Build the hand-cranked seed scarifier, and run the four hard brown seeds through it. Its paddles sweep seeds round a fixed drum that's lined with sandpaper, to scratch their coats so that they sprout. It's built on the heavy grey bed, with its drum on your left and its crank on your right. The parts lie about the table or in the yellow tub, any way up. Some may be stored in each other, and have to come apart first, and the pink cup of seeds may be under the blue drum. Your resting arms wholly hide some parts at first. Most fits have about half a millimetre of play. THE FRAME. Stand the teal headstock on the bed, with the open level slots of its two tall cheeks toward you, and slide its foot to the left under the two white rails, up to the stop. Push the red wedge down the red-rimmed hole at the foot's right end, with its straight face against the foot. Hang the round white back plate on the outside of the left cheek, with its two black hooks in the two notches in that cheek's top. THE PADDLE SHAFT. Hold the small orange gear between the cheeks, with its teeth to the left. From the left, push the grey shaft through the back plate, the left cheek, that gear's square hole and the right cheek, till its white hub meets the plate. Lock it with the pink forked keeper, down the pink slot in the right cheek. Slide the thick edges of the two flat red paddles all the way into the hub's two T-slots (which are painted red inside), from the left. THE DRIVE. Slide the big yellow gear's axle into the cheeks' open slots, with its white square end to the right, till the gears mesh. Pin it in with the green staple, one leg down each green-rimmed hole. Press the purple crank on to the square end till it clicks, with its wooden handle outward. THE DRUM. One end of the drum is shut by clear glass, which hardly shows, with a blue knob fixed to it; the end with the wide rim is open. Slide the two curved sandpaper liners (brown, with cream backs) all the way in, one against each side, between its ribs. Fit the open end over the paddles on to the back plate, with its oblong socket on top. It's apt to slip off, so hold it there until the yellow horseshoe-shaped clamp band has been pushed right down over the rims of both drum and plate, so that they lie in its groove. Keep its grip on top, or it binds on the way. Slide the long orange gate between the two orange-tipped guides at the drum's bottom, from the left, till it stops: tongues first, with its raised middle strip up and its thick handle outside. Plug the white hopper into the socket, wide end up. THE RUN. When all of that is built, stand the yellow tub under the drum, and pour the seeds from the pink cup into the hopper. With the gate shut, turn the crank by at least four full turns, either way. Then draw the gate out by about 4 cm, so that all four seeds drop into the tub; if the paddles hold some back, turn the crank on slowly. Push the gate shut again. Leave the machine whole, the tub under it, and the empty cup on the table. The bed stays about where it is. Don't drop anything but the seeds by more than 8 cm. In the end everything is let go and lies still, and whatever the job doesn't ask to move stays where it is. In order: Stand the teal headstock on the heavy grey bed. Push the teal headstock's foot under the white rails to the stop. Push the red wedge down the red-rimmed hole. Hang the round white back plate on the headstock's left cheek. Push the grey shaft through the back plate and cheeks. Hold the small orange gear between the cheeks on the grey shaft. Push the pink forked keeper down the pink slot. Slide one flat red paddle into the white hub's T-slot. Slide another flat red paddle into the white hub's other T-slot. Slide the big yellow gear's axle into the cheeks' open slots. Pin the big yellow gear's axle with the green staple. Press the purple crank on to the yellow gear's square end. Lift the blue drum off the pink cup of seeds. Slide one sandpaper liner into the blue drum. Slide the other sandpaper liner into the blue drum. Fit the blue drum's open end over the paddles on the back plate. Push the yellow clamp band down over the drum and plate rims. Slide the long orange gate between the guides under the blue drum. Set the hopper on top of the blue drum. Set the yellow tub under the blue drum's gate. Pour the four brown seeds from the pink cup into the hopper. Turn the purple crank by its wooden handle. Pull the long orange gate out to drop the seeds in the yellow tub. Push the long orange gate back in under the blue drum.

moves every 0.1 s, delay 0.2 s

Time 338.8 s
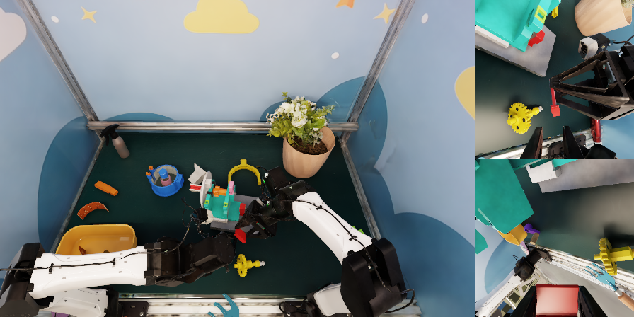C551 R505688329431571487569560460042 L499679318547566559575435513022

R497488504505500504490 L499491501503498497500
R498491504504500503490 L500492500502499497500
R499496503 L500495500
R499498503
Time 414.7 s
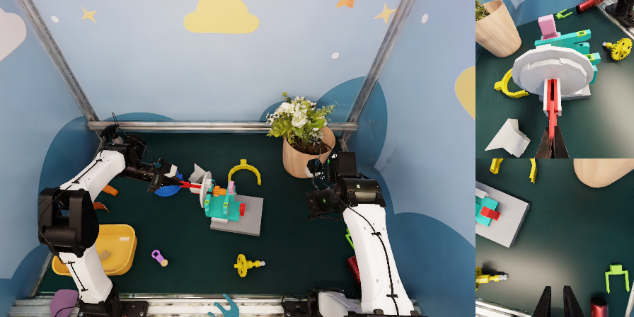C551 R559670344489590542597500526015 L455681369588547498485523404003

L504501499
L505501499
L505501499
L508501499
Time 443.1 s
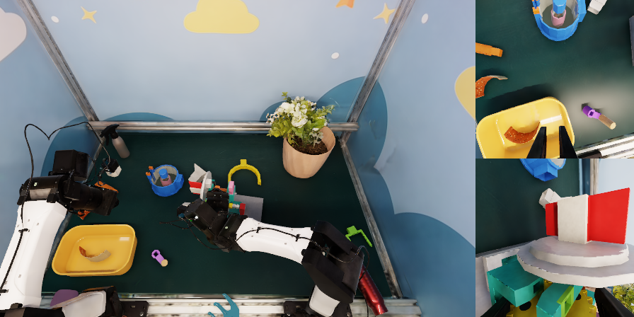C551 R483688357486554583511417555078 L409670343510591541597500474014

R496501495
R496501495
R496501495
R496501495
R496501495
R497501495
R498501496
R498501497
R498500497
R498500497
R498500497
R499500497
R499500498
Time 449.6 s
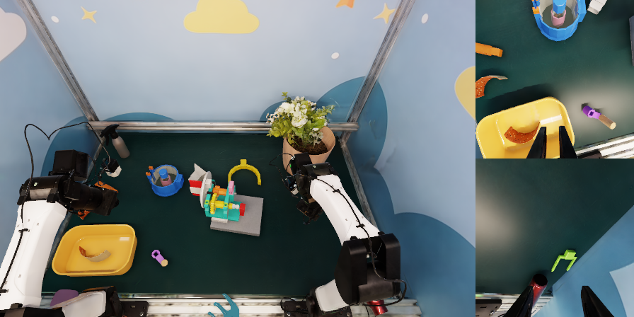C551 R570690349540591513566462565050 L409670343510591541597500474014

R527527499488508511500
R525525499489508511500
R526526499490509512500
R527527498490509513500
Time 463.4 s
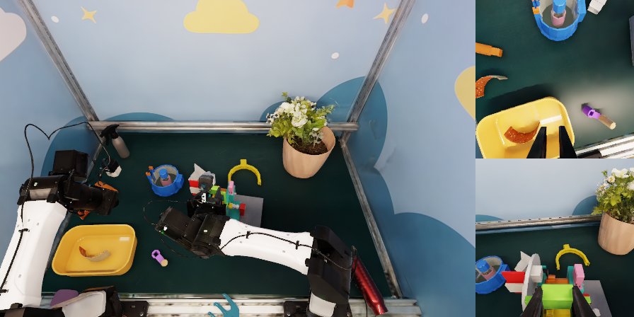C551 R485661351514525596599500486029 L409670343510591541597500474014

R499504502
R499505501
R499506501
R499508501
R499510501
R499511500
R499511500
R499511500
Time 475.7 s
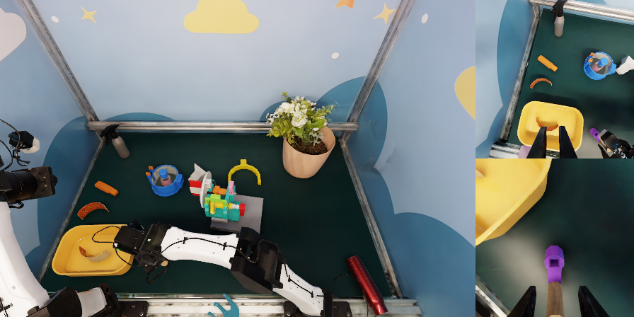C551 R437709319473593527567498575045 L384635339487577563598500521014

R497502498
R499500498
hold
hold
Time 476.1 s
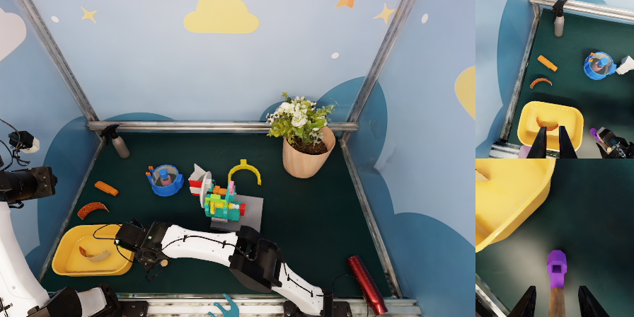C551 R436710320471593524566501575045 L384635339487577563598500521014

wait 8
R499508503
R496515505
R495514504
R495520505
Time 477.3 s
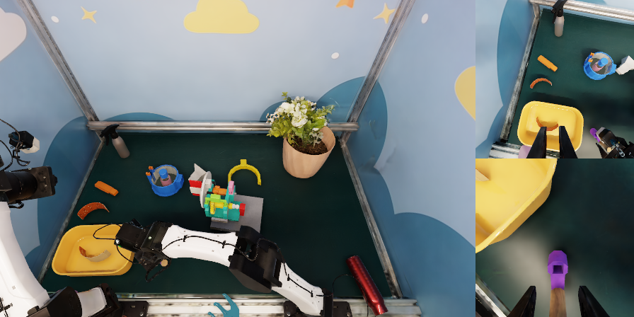C551 R435710320471593524566501575045 L384635339487577563598500521014

R496523506
R496524506
R497523506
R498518506
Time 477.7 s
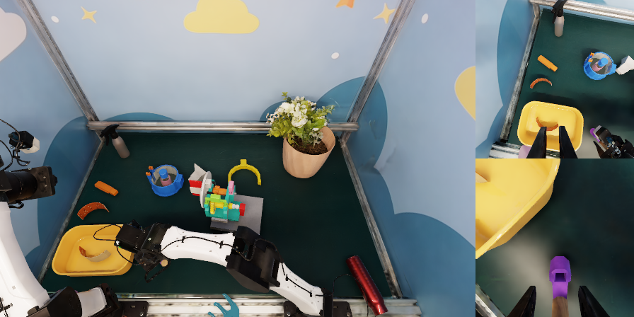C551 R434713320470592524566502575045 L384635339487577563598500521014

R498516505
R497515505
R497517505
R497519505
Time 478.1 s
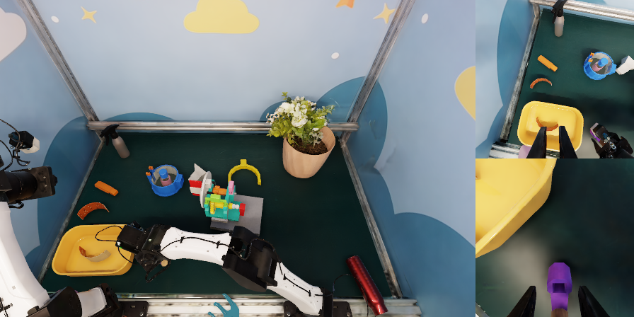C551 R433716321470592524566502575045 L384635339487577563598500521014

R498516505
R499513505
R499509504
R499507504
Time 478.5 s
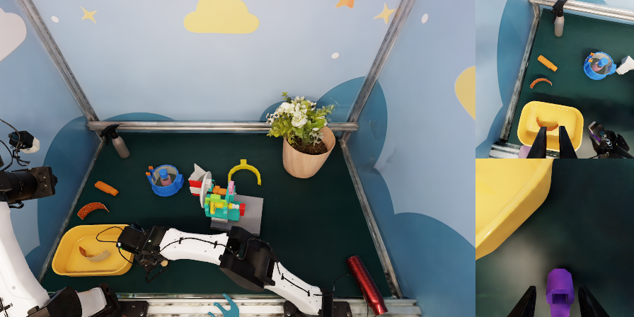C551 R433719321470592524566502575045 L384635339487577563598500521014

R499507503
R499508503
R499507502
R499504502
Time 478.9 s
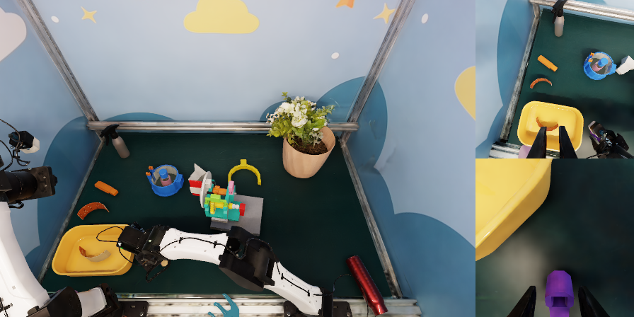C551 R432720322470592524566501575045 L384635339487577563598500521014

R498499501
R497496501
R497496500
R498496500
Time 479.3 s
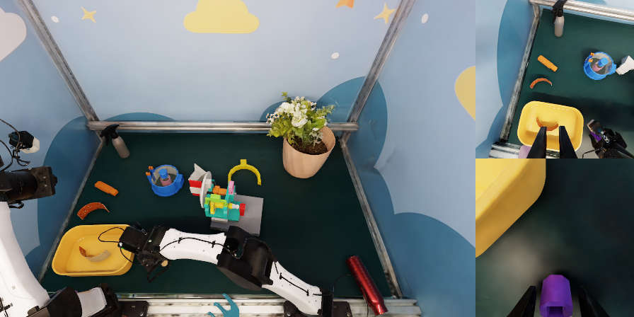C551 R433722322472593524566501575045 L384635339487577563598500521014

R498497500
R499498500
R499498500
hold
hold
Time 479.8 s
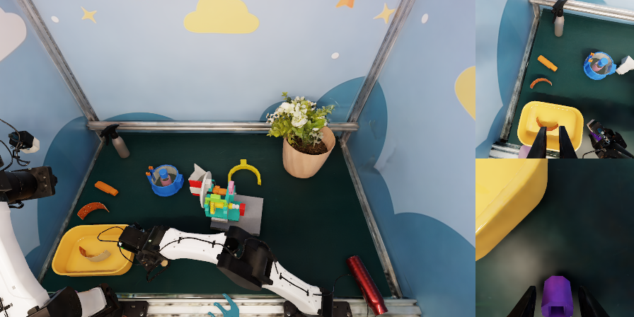C551 R432722323471593524566501575045 L384635339487577563598500521014

hold
R500500500500500500460
R500499499500500500460
R500500500500500500475
R500500500500500499476
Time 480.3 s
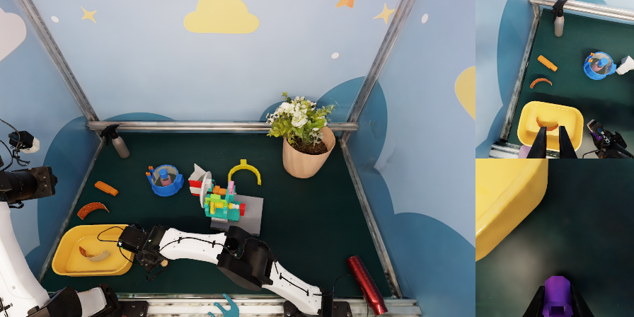C551 R432722323471592524566501575025 L384635339487577563598500521014

R500500499500500499476
R501500499500500499476
R503503499
R504504499
R503504499
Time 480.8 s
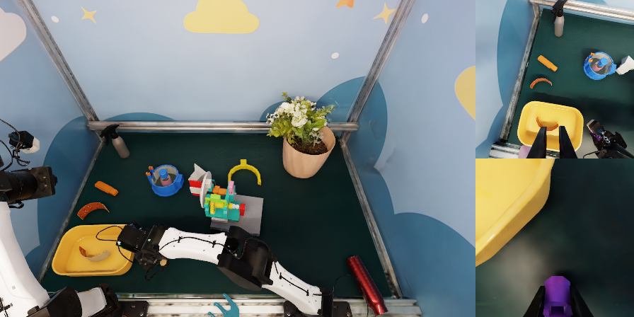C551 R431720323470592525566502575025 L384635339487577563598500521014

R502503499
R502503499
R501502499
hold
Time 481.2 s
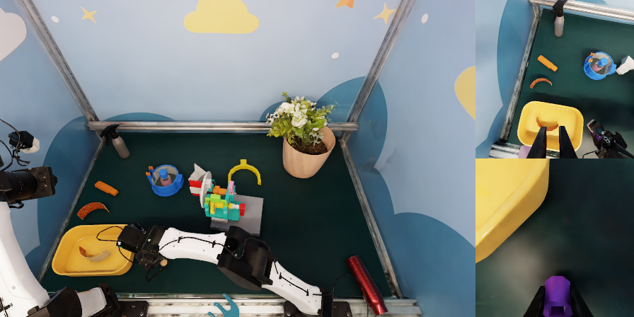C551 R432721323471593524566501575025 L384635339487577563598500521014

hold
R501489501
R502476501
R513463500498501505490
R524452499496502510490
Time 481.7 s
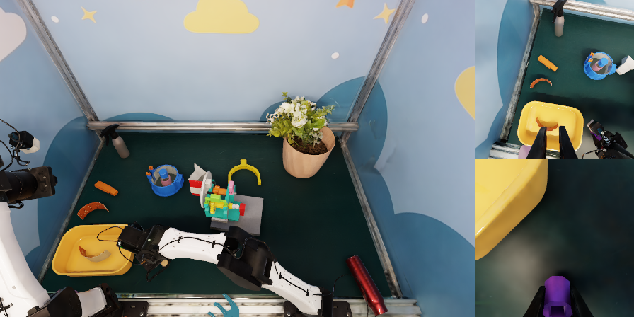C551 R433721322472593524566500575025 L384635339487577563598500521014

R540444498494502516490
R541431500494503523490
R538427500495502529490
R535430499495501531490
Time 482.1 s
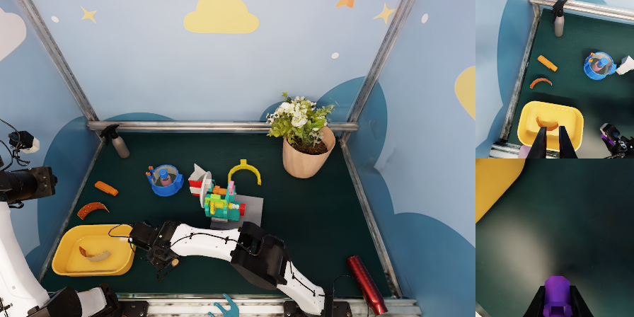C551 R445715321472594520567504574025 L384635339487577563598500521014

R535439498495499531490
R537444499495498531490
R533451501497497531490
R529455502499495530490
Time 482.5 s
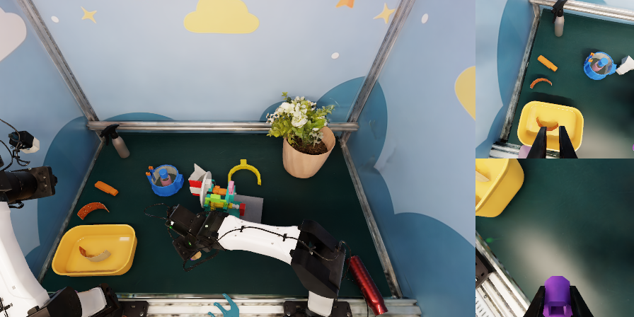C551 R460700322455588517568521570025 L384635339487577563598500521014

R518461501501494527490
R518465503503493527490
R521467504505492528490
R516470503505493524490
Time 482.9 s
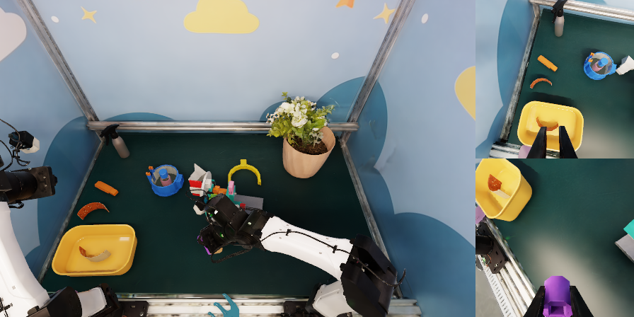C551 R476690324435575515563541566025 L384635339487577563598500521014

R517467503509491525490
R518464504513490527490
R515470501511491523490
R518468503515491523490
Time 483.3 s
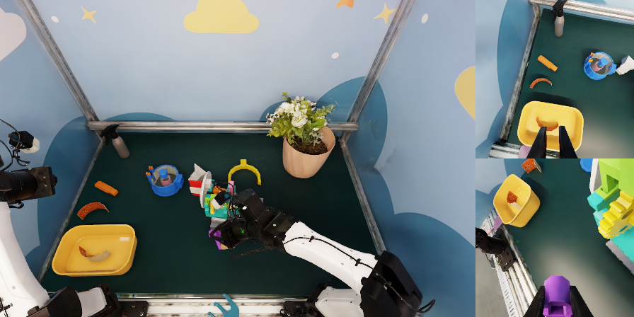C551 R485687328423562516554550567025 L384635339487577563598500521014

R520465503518490524490
R516471500516491520490
R519469501519490519490
R520468500523488520490
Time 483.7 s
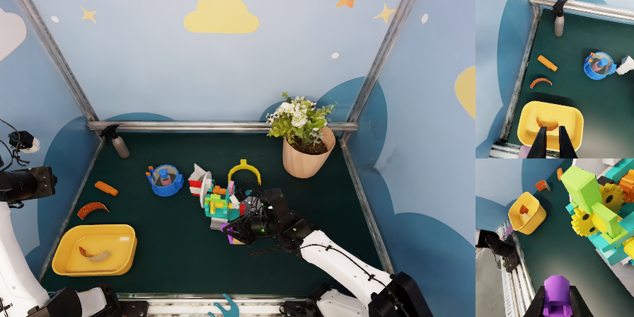C551 R495684331414547520545553571025 L384635339487577563598500521014

R528473505527489520490
R528477506529489519490
R522482507532487517490
R519487510534486516490
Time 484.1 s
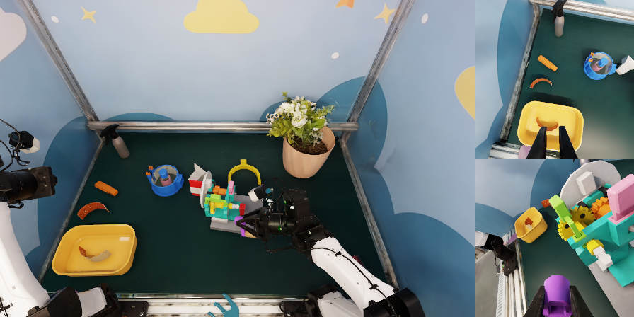C551 R503682335409533524538550577025 L384635339487577563598500521014

R516497513535486513490
R514499513537486511490
R507490506534488509490
R504487505534489507490
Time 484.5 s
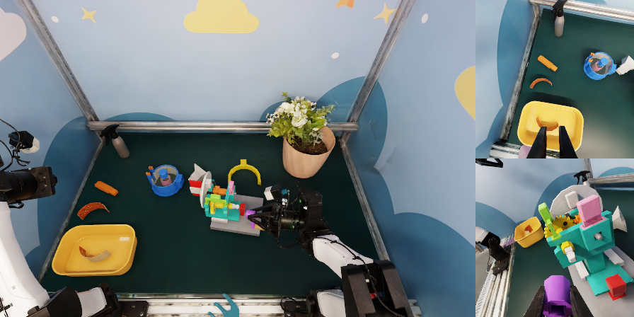C551 R513686343404514524528538588025 L384635339487577563598500521014

R502486504533490505490
R503493507529492504490
R502490504523493502490
R495483501519494502490
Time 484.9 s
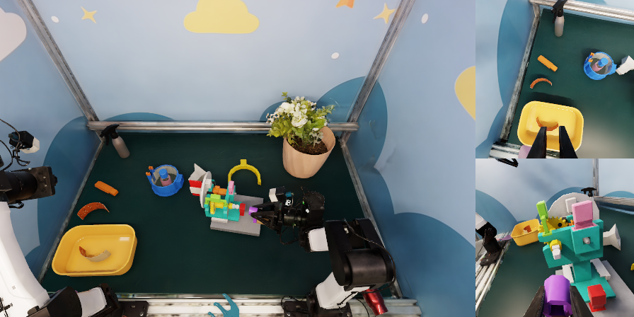C551 R514689347402505520521522595025 L384635339487577563598500521014

R491481498515495501490
R489486497511496501490
R488490497507497501490
R488492499506498501490
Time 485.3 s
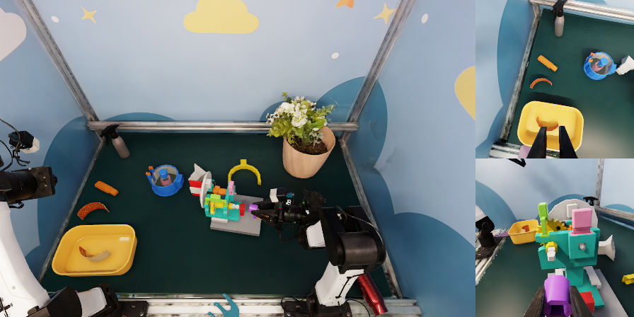C551 R514689350402500517517508598025 L384635339487577563598500521014

R489492500505498501490
R489491501505499501490
R491491501504499501490
R494492500504499501490
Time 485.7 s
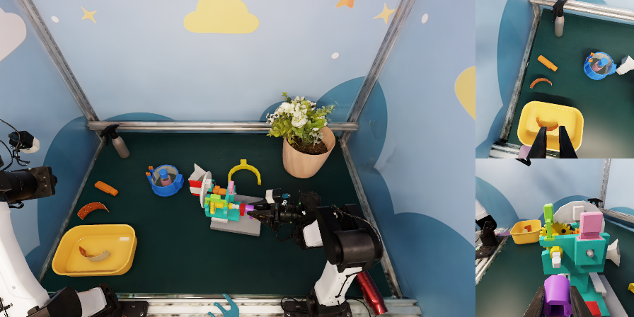C551 R511689349401500515515506599025 L384635339487577563598500521014

R497493500503500501490
R498493500503499501490
R498493499503499501490
R497493499503499501490
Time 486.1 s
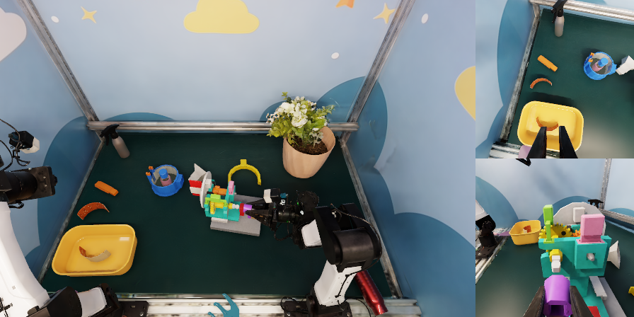C551 R510688349401500515515505599025 L384635339487577563598500521014

R497494498503499501490
R498495499
R499496500
R500498500
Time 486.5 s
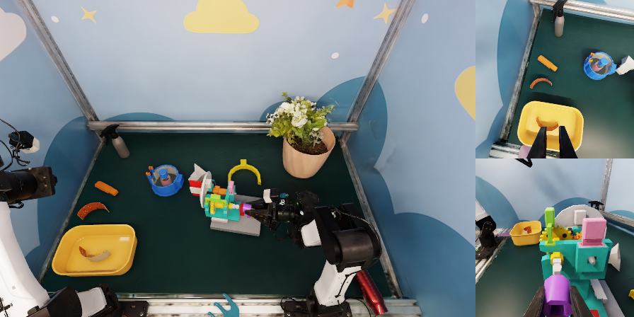C551 R509687349401499515514503599025 L384635339487577563598500521014

hold
hold
hold
R497501500500500499490
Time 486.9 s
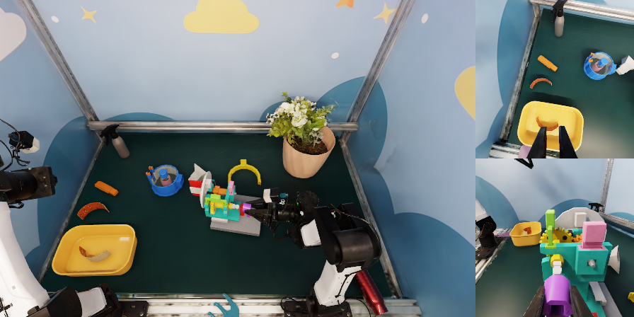C551 R509687349401498514514502599025 L384635339487577563598500521014

R494501501500501498490
R495501501
R496500502
R497500502
R498500502
hold
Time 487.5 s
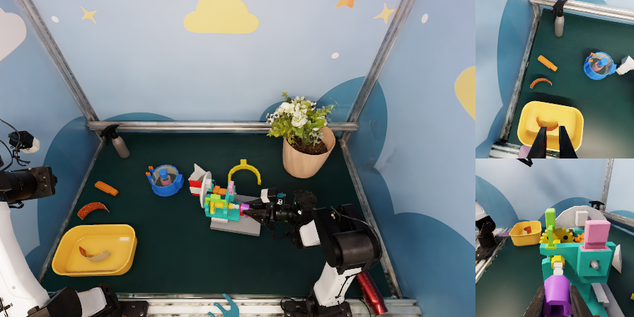C551 R507687349401500515515503599025 L384635339487577563598500521014

hold
hold
hold
hold
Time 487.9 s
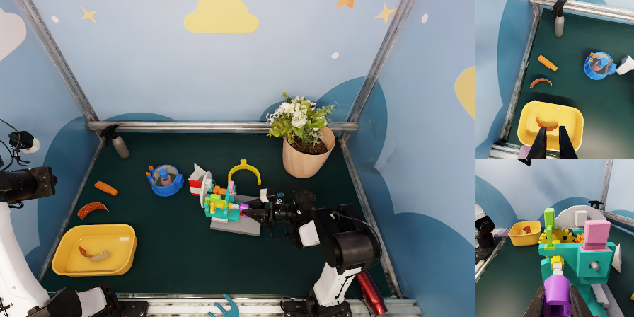C551 R507688349401500515515503599025 L384635339487577563598500521014

hold
hold
hold
hold
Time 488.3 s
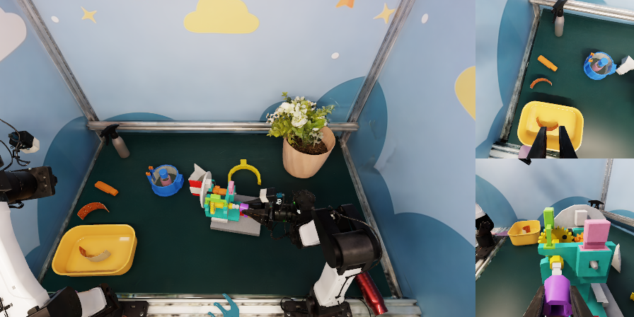C551 R507688350401500515515503599025 L384635339487577563598500521014

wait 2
R499499500
R497499500
R496499500
R495500500
R495500500
R494500501
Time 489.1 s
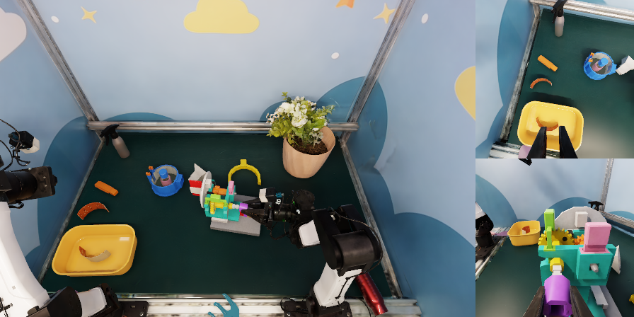C551 R506687350401500515515502599025 L384635339487577563598500521014

R493501501
R491501502
R493501502
R492501502
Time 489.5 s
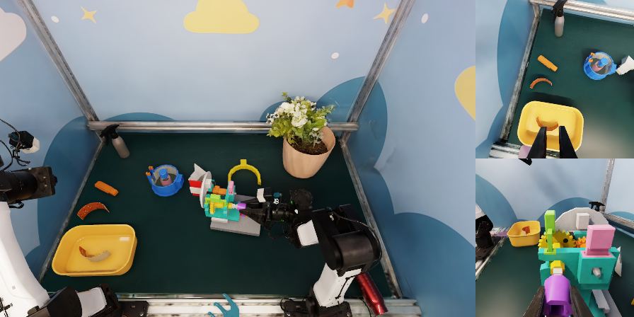C551 R504687350401500515515502599025 L384635339487577563598500521014

R491500502
R492500502
R492500502
R490500502
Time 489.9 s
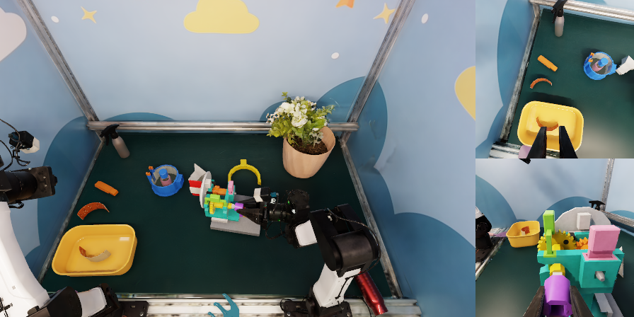C551 R503687350401501516516503599025 L384635339487577563598500521014

R490500502
R491500502
R495500502
R496500502
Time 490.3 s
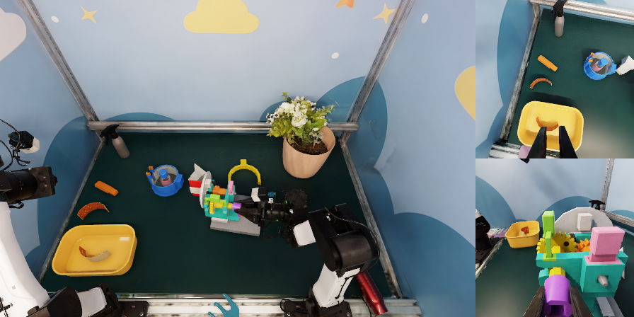C551 R501687350401501516516503599025 L384635339487577563598500521014

R497500502
R498500501
hold
hold
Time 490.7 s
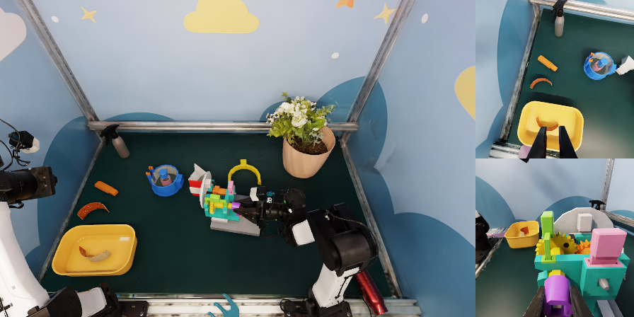C551 R500687350401501516516503599025 L384635339487577563598500521014

hold
hold
hold
R500499500500500500514
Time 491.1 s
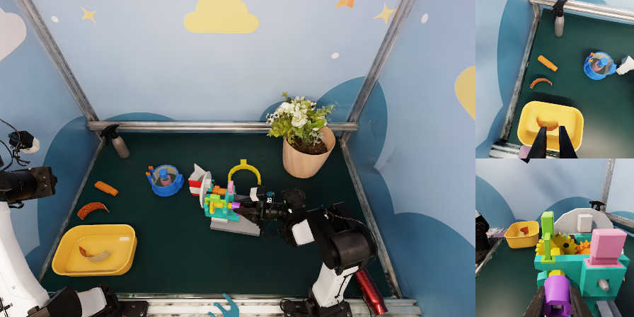C551 R500687351401501516516502599025 L384635339487577563598500521014

R500499500500500500510
R500499500499500500509
hold
R501502498
R501502498
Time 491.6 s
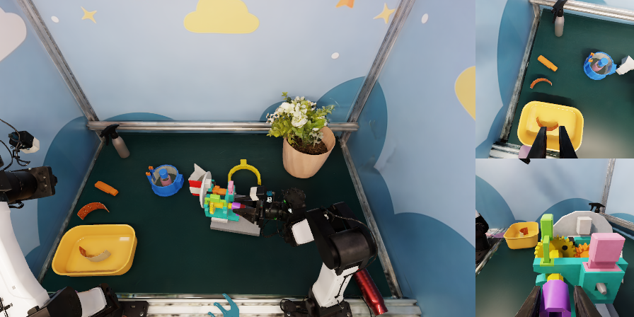C551 R500686351401500516516501599036 L384635339487577563598500521014

R501502498
R501502498
R501502498
R501501498
R501501498
hold
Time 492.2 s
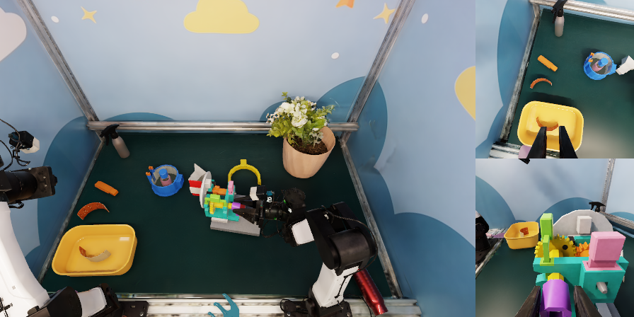C551 R500687351401500516516502599036 L384635339487577563598500521014

hold
hold
hold
hold
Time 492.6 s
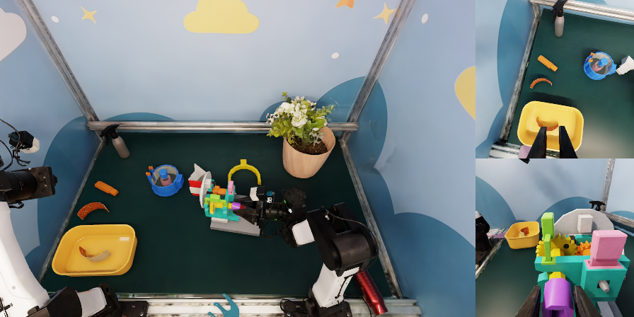C551 R500687350401501516516503599036 L384635339487577563598500521014

R509500500
R517499499
R516499499
R517498498502500500500
R515500496
R516501495
R515500496
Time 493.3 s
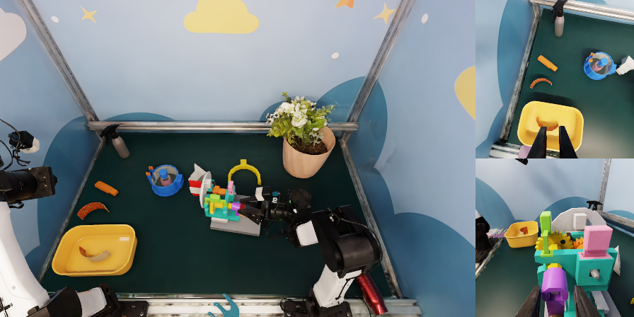C551 R504687350402501517517503598036 L384635339487577563598500521014

R509499496502498500500
R508499497503498500500
R508500497502498499500
R511500498
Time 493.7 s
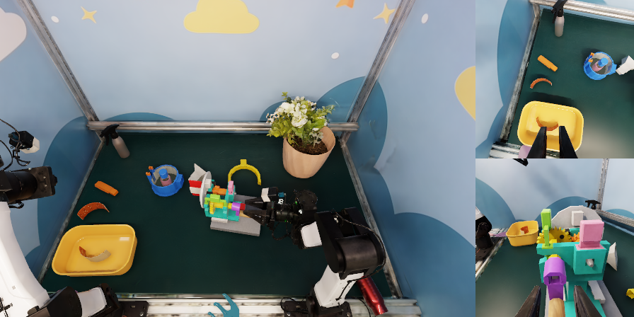C551 R508687350402501517517504598036 L384635339487577563598500521014

R511500497
R510501497
R506502497
R504501498
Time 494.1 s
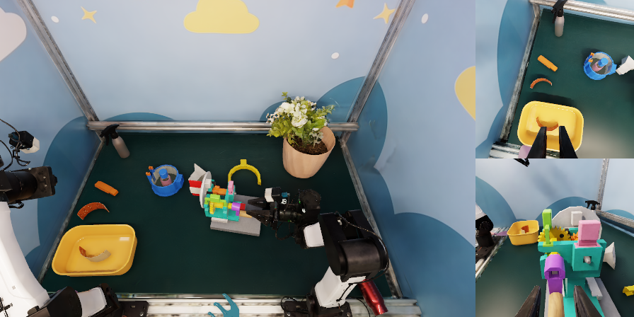C551 R511686349401501517517503598036 L384635339487577563598500521014

R502501498
R502500499
R502500499
R502500500
